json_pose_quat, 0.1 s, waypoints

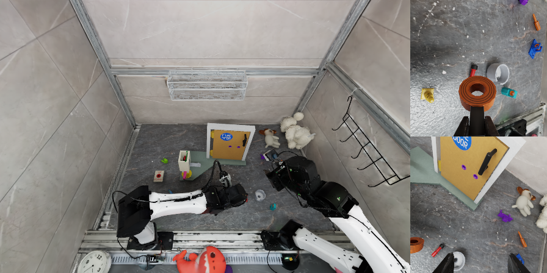R 213 -210 301, 76 20 -62, 48 -82 33, 54. L 159 -89 139, 42 -51 -76, 5 -82 58, 14. Camera -120 63 901, 64 0 -77, 0 -100 0
{"right": {"position": [0.213, -0.210, 0.301], "rotation": [0.037, 0.847, 0.300, 0.436], "gripper": 0.054}, "left": {"position": [0.159, -0.089, 0.139], "rotation": [0.290, 0.933, 0.090, 0.195], "gripper": 0.014}}

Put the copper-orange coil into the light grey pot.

{"right": {"position": [0.214, -0.211, 0.302], "rotation": [0.037, 0.846, 0.300, 0.439], "gripper": 0.053}, "left": {"position": [0.168, -0.117, 0.136], "rotation": [0.258, 0.906, 0.022, 0.335], "gripper": 0.000}}
